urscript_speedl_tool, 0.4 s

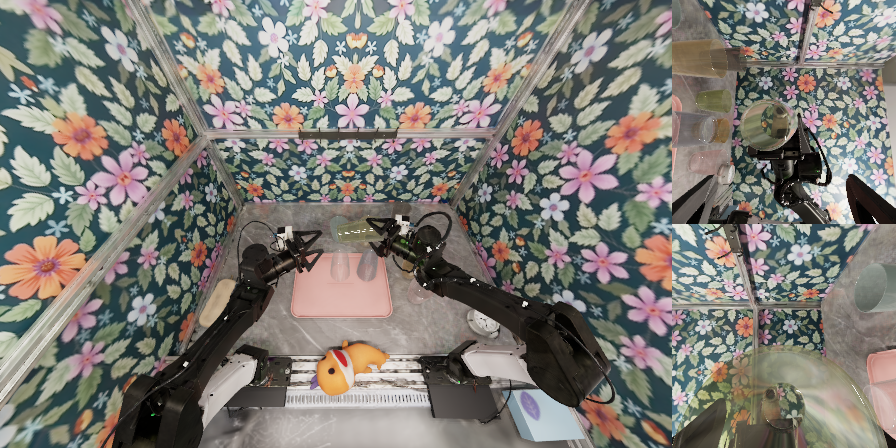R 110 528 405, -77 8 64, 7 100 -5, 81. L -55 515 342, 82 2 57, 1 -100 2, 92. Camera 803, 0 78 63, 100 0 0

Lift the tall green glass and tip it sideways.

speedl(in_tool([-0.006, 0.001, 0.003, -0.01, 0.00, -0.01]), a=5) # right
rq_move(76) # right
speedl(in_tool([0.000, 0.000, 0.000, 0.00, 0.00, 0.00]), a=5) # left
rq_move(0) # left
